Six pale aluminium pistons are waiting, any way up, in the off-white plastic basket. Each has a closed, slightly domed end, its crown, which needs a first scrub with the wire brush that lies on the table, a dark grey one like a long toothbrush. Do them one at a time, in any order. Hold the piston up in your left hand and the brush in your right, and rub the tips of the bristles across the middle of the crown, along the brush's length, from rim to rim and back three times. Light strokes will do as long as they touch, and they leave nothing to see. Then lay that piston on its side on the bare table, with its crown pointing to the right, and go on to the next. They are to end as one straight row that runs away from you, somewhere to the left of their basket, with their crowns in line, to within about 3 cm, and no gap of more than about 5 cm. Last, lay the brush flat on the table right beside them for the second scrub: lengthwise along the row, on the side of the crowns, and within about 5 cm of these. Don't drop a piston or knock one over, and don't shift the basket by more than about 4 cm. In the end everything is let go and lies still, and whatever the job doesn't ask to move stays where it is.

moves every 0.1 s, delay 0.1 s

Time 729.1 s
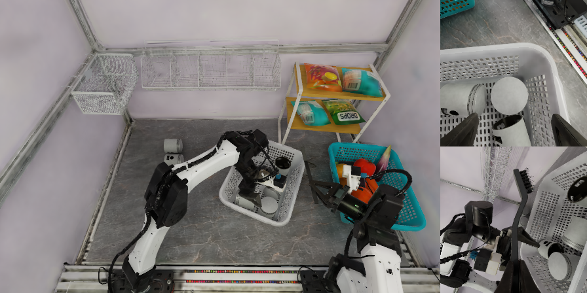C551 R568657340429513569533593517008 L537681341549580465446496416078

L519510498496505492500
L517510499496504493500
L514510500497503494500
L513509501497503494500
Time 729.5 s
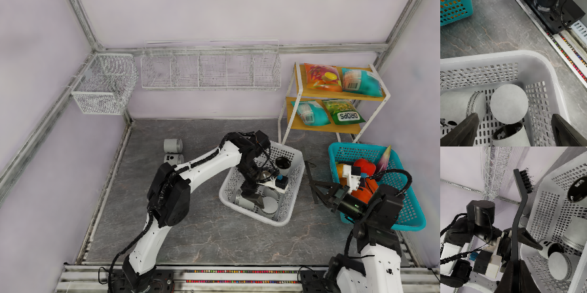C551 R568657340429513569533593517008 L539681340551577462444496417078

L512509501498503494500
L512509501498503495500
L511510501498503495500
L509509501498502496500
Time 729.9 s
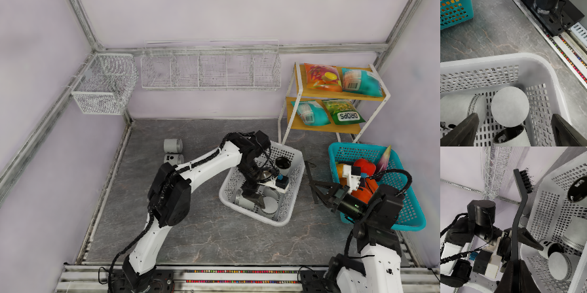C551 R568657340429513569533593517008 L540681340552576461443497418078

L506505501499501497500
L503500500
hold
hold
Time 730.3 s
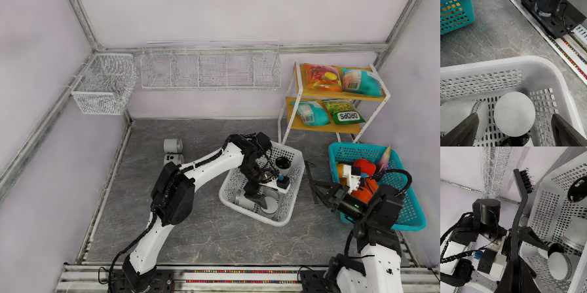C551 R568657340429513569533593517008 L542683340554574460442498418078

L498501499
L498502499
L498501499
L498501499
L498502499
L498501499
hold
